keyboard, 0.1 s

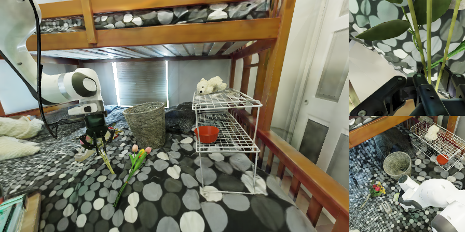R -318 323 524, 13 97 -22, 85 1 53, 25. Camera 476, 0 30 95, 100 1 0

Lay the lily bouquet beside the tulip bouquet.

> d9 s2 e1 x25
